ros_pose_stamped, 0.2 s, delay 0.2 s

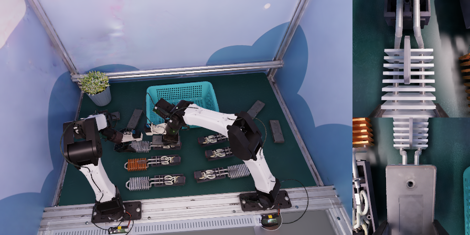R 279 87 90, 3 31 -95, 100 -9 1, 45. L 294 247 22, -4 -60 -80, -100 9 -2, 52. Camera -193 48 936, 57 -1 -82, -7 -100 -3
right_pose: {position: {x: 0.2792, y: 0.0868, z: 0.0897}, orientation: {x: -0.729, y: -0.667, z: -0.118, w: 0.103}}
right_gripper: {position: 0.0453}
left_pose: {position: {x: 0.2939, y: 0.2475, z: 0.0222}, orientation: {x: 0.638, y: -0.702, z: 0.220, w: 0.228}}
left_gripper: {position: 0.0521}

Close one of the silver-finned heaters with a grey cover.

right_pose: {position: {x: 0.2800, y: 0.0900, z: 0.0753}, orientation: {x: -0.730, y: -0.665, z: -0.121, w: 0.102}}
right_gripper: {position: 0.0299}
left_gripper: {position: 0.0362}
